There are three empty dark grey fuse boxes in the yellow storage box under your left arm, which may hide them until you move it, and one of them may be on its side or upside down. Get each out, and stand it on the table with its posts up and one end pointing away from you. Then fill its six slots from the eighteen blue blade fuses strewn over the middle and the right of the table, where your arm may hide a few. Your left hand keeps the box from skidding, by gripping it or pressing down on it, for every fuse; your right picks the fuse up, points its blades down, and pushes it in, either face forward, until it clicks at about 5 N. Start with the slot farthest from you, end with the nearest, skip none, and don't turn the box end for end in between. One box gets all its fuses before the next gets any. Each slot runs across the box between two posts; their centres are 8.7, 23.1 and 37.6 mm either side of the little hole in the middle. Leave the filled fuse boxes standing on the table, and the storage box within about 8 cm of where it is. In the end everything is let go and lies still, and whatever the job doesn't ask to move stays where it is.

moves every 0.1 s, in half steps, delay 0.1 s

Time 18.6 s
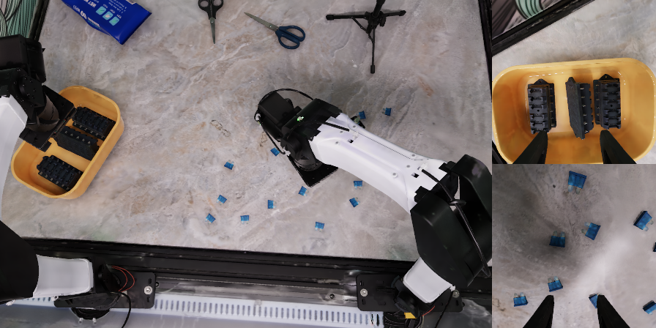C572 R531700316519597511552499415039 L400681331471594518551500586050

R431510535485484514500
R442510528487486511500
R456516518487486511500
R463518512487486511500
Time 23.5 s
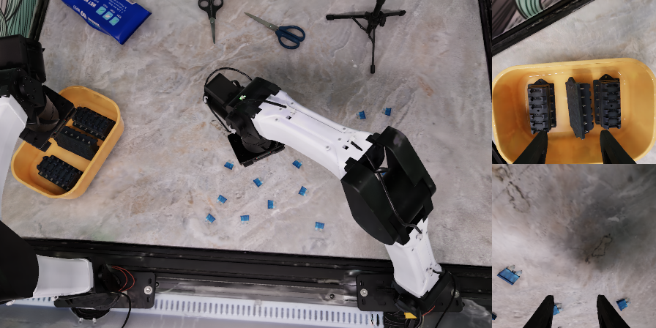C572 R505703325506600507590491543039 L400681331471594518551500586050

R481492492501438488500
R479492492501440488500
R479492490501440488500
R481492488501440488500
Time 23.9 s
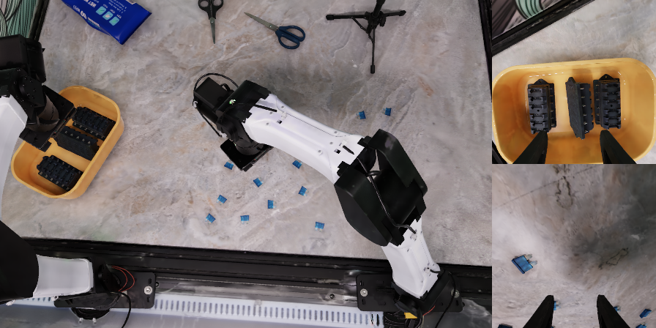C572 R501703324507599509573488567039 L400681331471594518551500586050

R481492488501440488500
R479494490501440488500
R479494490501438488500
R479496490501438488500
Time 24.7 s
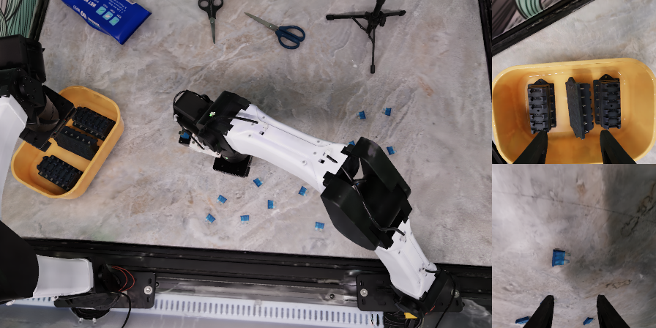C572 R495702322509599514524485596039 L400681331471594518551500586050

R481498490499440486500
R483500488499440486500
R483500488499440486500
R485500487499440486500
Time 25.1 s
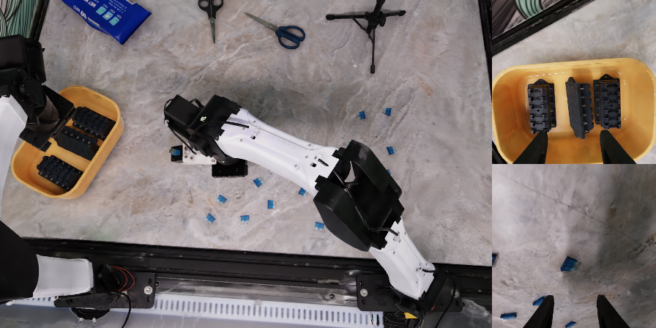C572 R492703321510598515495485599039 L400681331471594518551500586050

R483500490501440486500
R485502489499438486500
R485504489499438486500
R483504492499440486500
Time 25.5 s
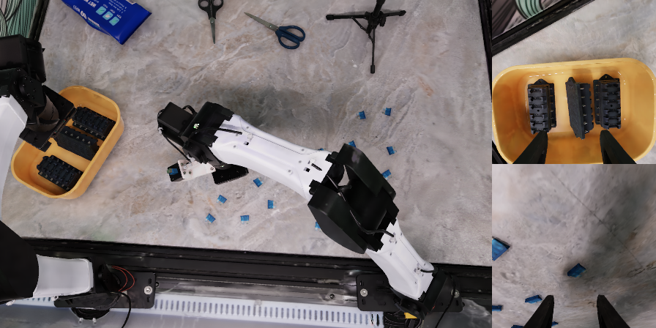C572 R490703320511598517467487594039 L400681331471594518551500586050

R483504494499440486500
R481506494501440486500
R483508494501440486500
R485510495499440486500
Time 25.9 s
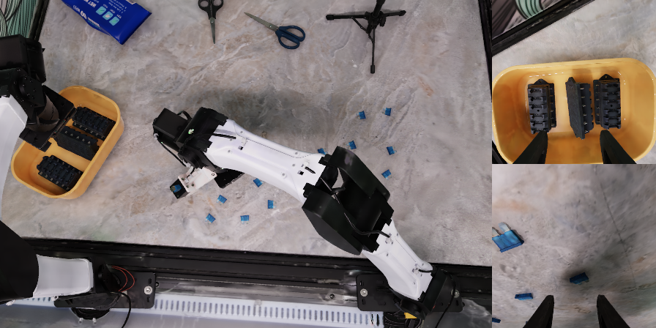C572 R488705319512597519442491581039 L400681331471594518551500586050

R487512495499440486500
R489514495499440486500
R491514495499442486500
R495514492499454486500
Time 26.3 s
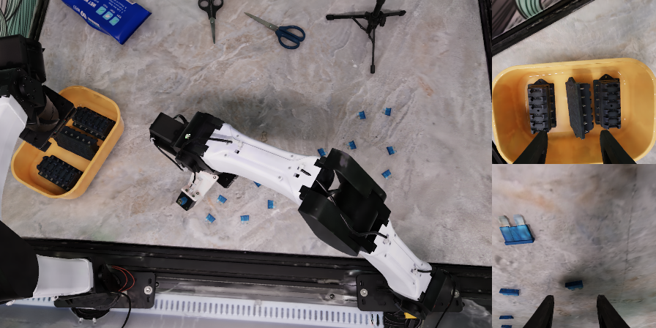C572 R487706320511597522422495562039 L400681331471594518551500586050

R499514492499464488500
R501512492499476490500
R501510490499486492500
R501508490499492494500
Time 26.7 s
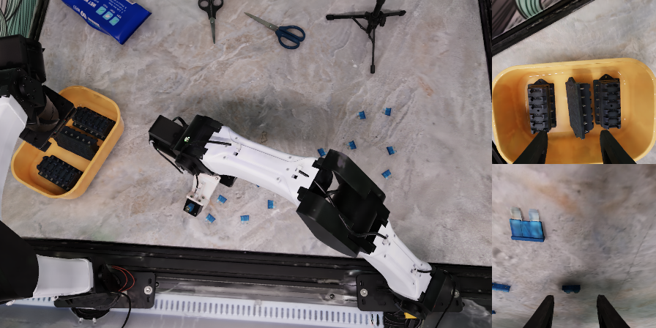C572 R486707320511597523413498548039 L400681331471594518551500586050

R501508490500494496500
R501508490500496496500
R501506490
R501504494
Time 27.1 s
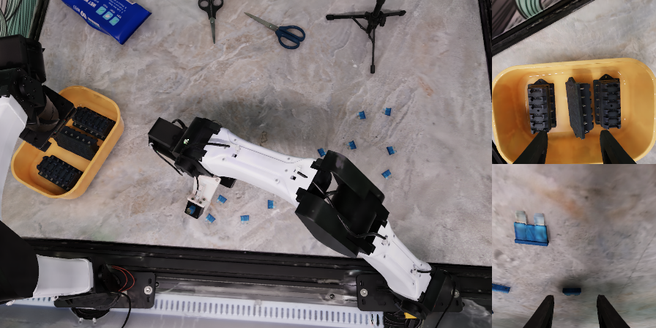C572 R486707319511597523411499546039 L400681331471594518551500586050

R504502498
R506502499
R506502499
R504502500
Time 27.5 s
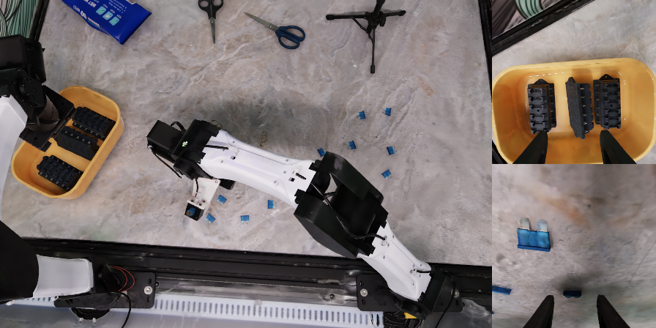C572 R486708319512596523411500545039 L400681331471594518551500586050

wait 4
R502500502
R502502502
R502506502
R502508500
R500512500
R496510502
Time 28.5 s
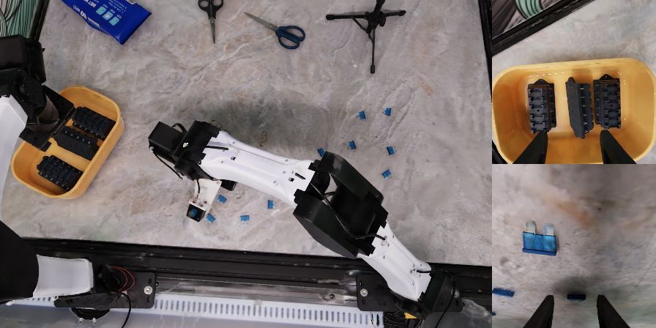C572 R487709318513596523411501545039 L400681331471594518551500586050

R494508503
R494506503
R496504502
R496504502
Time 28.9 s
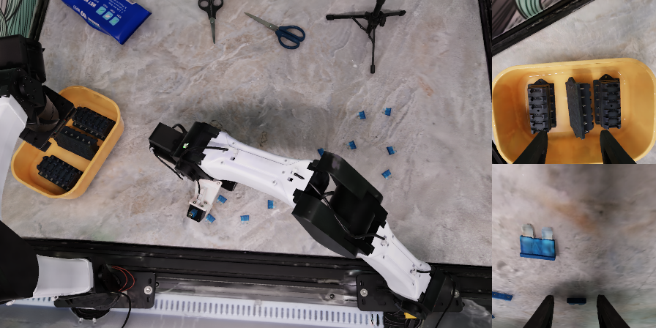C572 R486709318513596523411501545039 L400681331471594518551500586050

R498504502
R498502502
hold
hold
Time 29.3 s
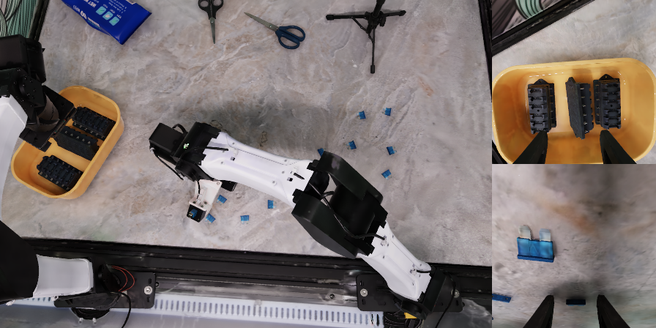C572 R486710318513596523411501545039 L400681331471594518551500586050

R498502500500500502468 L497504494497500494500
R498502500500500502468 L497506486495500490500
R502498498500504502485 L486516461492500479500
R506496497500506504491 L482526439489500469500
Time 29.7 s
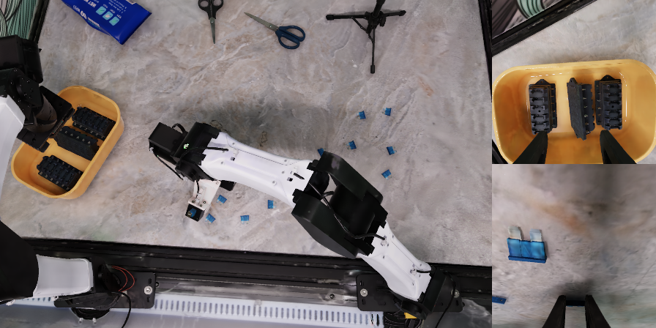C572 R485710319511596524411499545017 L398682330472595517550499586050

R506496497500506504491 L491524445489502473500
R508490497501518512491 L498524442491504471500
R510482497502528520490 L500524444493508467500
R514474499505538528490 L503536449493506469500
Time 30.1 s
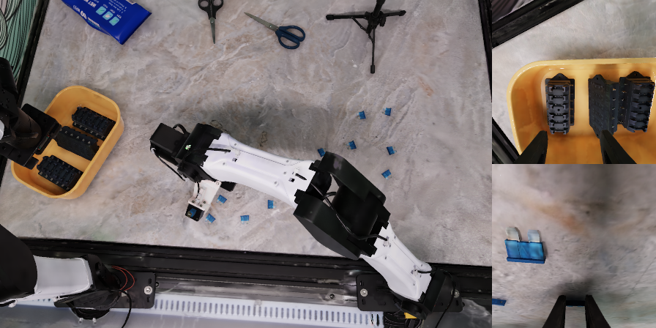C572 R486710319509596525412496548017 L394687321484598510547499588049

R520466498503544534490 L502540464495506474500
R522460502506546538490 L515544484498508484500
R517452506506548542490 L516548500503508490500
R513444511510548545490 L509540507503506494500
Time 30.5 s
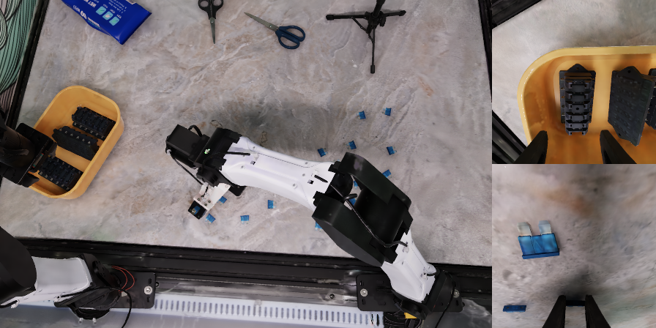C572 R491709318505596526423487563017 L393693314494600506547498588049

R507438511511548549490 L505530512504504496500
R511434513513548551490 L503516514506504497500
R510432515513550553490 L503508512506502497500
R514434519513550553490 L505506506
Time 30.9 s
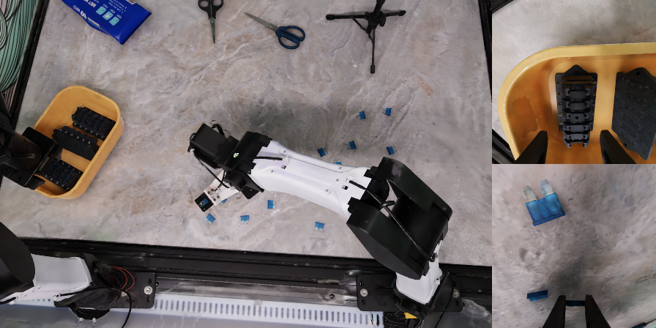C572 R498706317497595530442474577017 L393697315495600506548497588049

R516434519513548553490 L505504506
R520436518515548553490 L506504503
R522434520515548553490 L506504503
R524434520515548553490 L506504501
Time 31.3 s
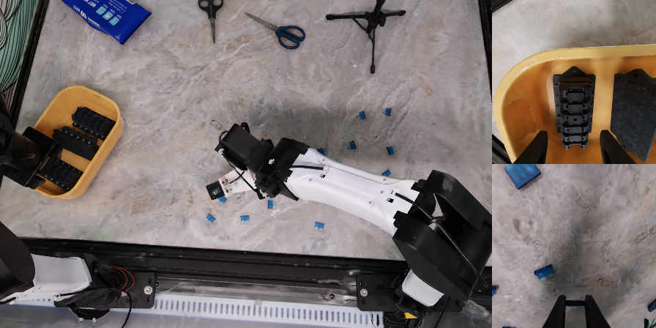C572 R506701317488592536466462586017 L393698315495600507548496587049

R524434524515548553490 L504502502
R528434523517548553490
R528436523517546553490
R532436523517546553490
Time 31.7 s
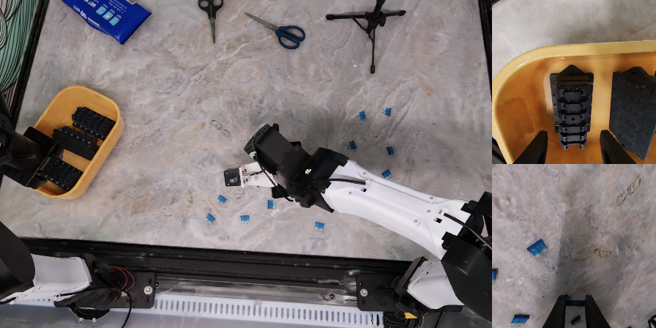C572 R514697318481588544493454588017 L394698316497600508549495587050

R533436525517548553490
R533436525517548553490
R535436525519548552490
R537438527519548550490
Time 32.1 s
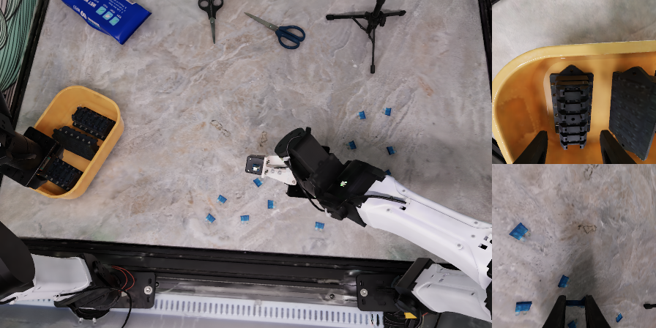C572 R523694318477582553521451585017 L394698316497600508549495587050

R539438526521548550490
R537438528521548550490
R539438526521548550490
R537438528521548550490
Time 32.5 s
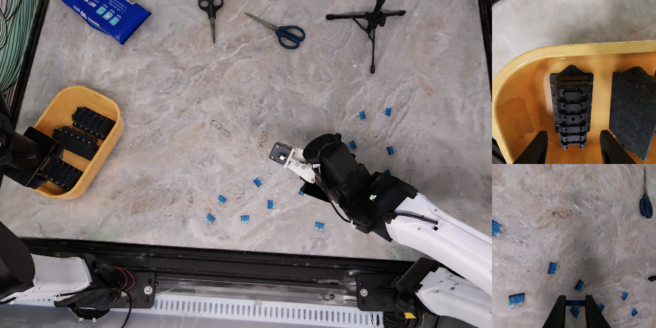C572 R531691319477575562547453575017 L394698316497600508549495587049

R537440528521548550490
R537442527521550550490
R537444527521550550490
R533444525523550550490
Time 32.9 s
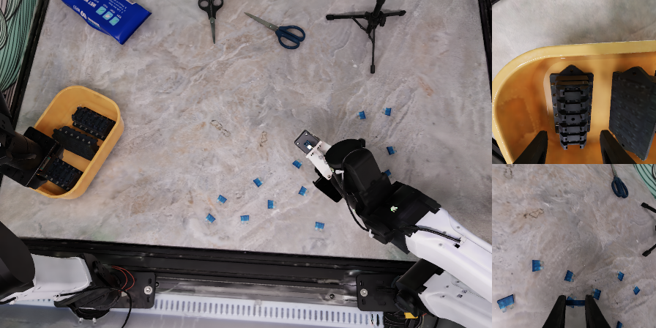C572 R538688320480569570569460560017 L394698316497600508549495587049

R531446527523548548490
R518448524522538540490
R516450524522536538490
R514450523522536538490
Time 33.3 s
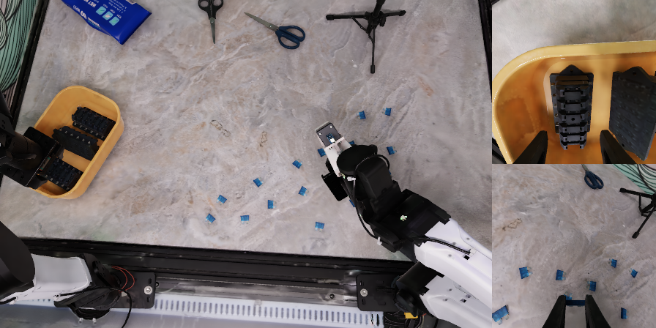C572 R543686321485563576585468543017 L394698316497600508549495587049

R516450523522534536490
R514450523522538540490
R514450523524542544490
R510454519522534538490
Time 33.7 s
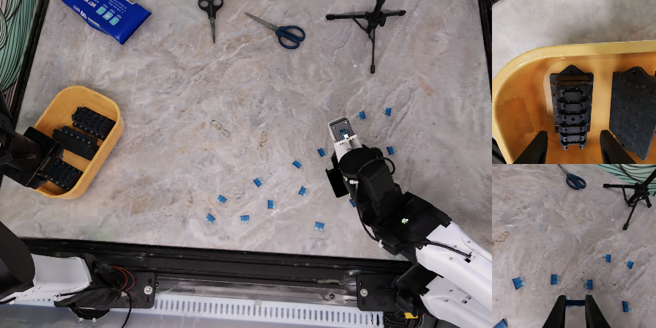C572 R546686322491559580593477528017 L394698316497600508549495587049

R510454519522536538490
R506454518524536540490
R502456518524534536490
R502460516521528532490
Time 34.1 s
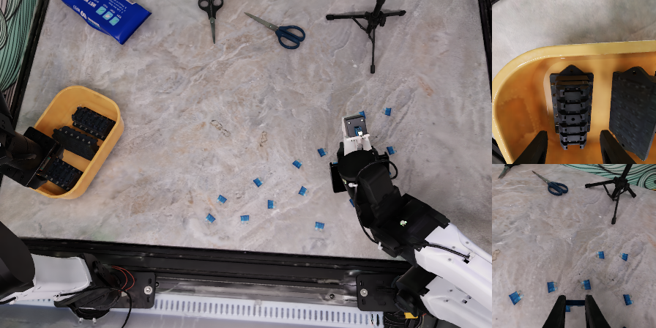C572 R548685323497555583598487512017 L394698316497600508549495587049

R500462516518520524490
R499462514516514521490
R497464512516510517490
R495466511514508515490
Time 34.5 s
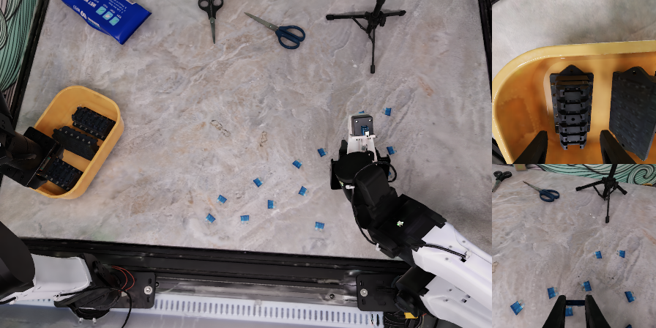C572 R549684323501553585600492504017 L394698316497600508549495587049

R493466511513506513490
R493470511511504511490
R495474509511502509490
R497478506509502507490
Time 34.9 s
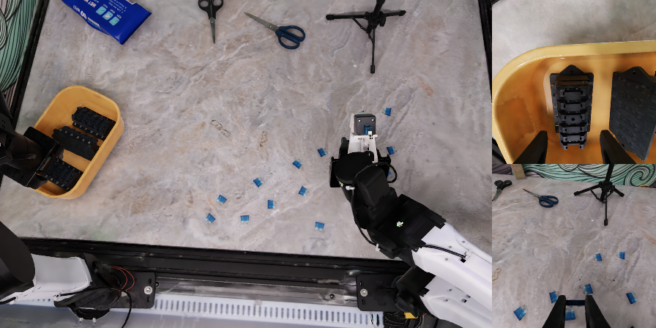C572 R549682324501550586600496501017 L394698316497600508549495587049

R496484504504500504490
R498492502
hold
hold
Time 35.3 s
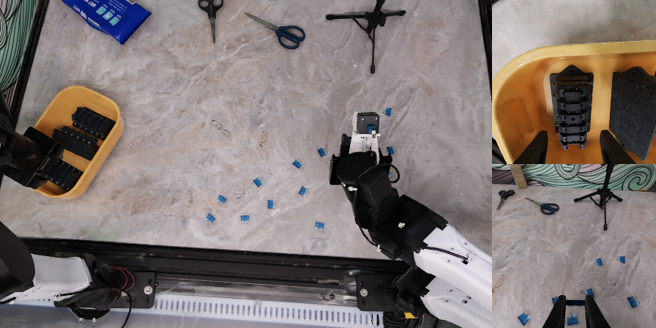C572 R549680325501548588600499500017 L394698316497600508549495587049

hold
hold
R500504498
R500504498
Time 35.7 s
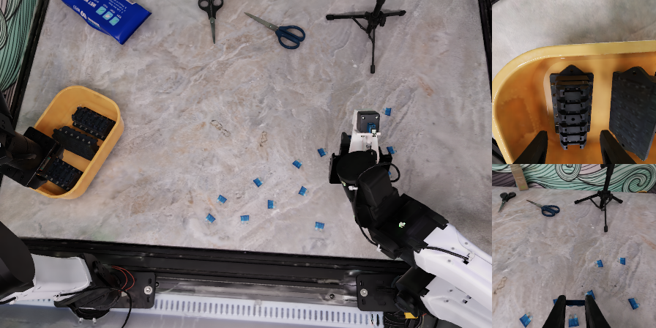C572 R548679325500547588600499500017 L394698316497600508549495587049

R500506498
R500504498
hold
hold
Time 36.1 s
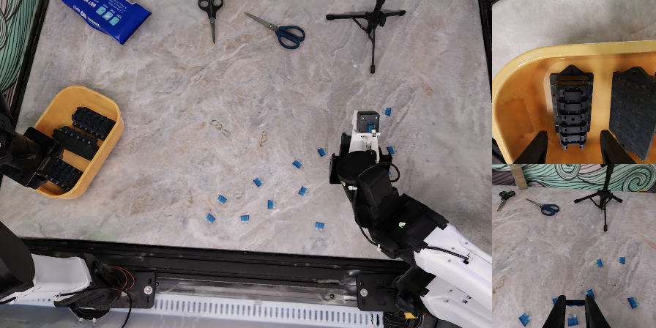C572 R548680325501548588600499500017 L394698316497600508549495587049

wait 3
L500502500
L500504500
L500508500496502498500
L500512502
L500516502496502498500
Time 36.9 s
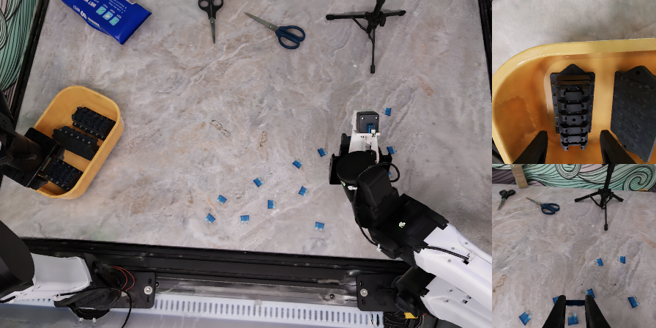C572 R548680325500548588600499500017 L394699315497600506549496587049

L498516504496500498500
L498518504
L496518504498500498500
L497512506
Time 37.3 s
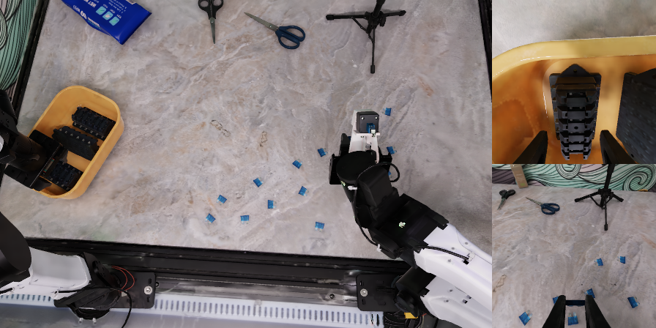C572 R548680325500548588600498500017 L394702315499600503549498587049

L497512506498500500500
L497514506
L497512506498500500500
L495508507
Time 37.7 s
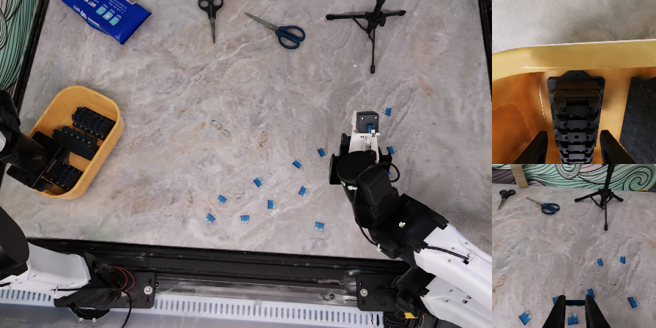C572 R548680325500548588600498500017 L394704315500600501549499587049

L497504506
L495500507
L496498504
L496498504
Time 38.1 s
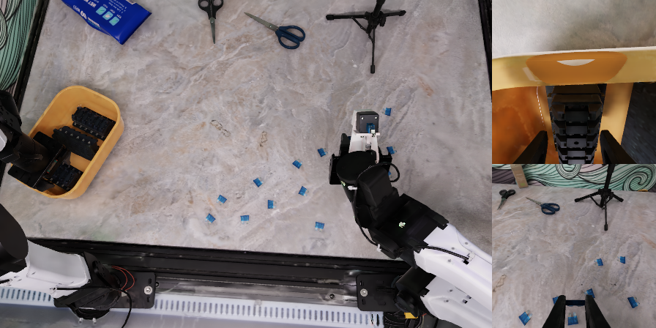C572 R548680325500548588600498500017 L394705315501600500549500587049

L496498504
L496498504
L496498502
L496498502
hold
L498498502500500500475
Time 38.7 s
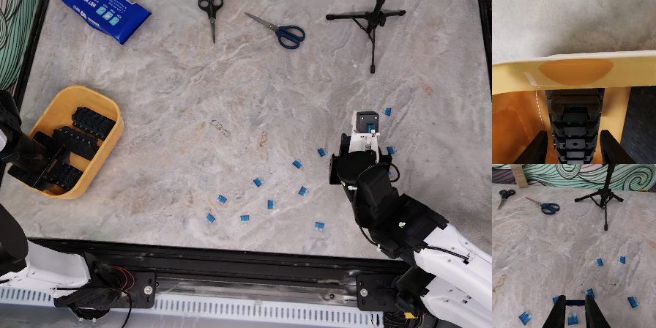C572 R548680325500548588600498500017 L394705315500600501549499587049

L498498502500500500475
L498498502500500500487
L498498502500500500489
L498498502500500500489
